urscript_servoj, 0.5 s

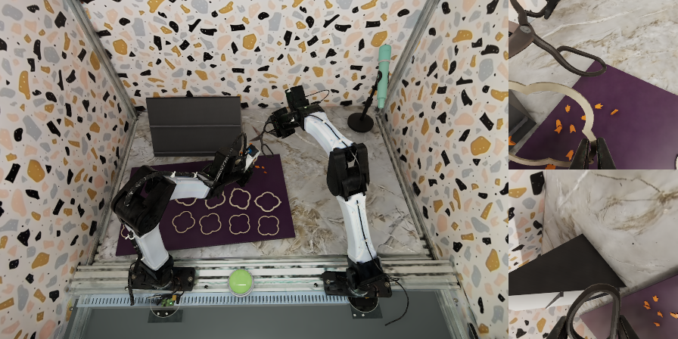R joints 21 137 124 -39 -24 80, 543 -34 140, 40 57 -71, -62 -40 -67, 39. L joints -33 101 48 20 4 14, 383 39 98, 66 -52 -54, -69 -70 -17, 6. Camera -199 -11 928, 56 4 -82, 3 -100 -2
servoj([0.3646, 2.3968, 2.1637, -0.6779, -0.4248, 1.3946]) # right
rq_move(147) # right
servoj([-0.5702, 1.7696, 0.8418, 0.3433, 0.0733, 0.2426]) # left
rq_move(239) # left

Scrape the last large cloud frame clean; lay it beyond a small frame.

servoj([0.3653, 2.3985, 2.1711, -0.6862, -0.5647, 1.3393]) # right
rq_move(255) # right
servoj([-0.5719, 1.7697, 0.8441, 0.3920, 0.0331, 0.2397]) # left
rq_move(255) # left
